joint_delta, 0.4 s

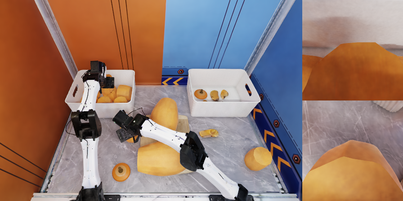R joints 60 147 139 -58 12 26, 331 183 65, 40 23 -89, 51 -86 1, 89. L joints 5 145 146 -51 2 3, 632 350 150, 66 2 -75, 1 -100 -2, 87. Camera -129 57 873, 65 1 -76, 0 -100 -1

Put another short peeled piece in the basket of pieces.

R500507501517508497505 L499514512525508498506
